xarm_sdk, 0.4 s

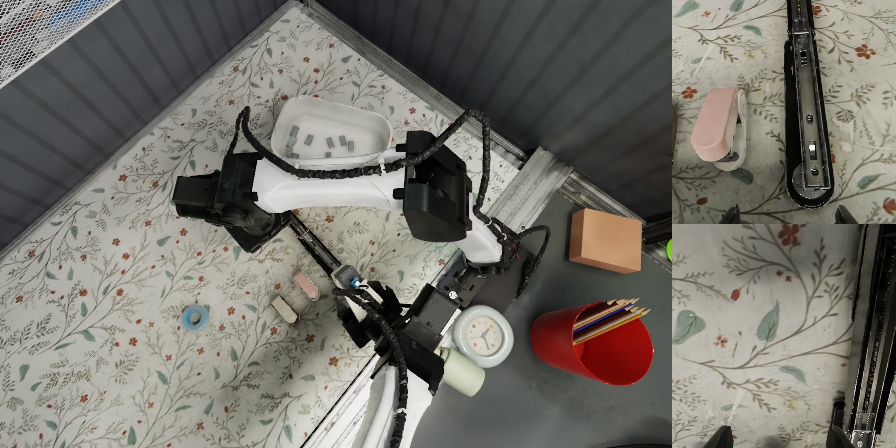R 359 -56 77, 6 1 -100, -13 -99 -2, 43. L 159 -71 67, 72 -9 -69, -16 -99 -4, 49. Camera 139 -8 760, 18 -21 -96, -76 -65 0
right.set_servo_cartesian([358.9, -56.3, 77.4, -179.1, -3.1, -7.3])
right.set_gripper_position(381)
left.set_servo_cartesian([159.1, -71.4, 66.9, -176.3, -46.3, -12.1])
left.set_gripper_position(435)

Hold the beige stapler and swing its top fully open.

right.set_servo_cartesian([301.1, -11.4, 79.5, -179.7, 6.2, -8.1])
right.set_gripper_position(389)
left.set_servo_cartesian([181.6, -13.2, 78.8, -179.2, -49.7, -8.7])
left.set_gripper_position(430)
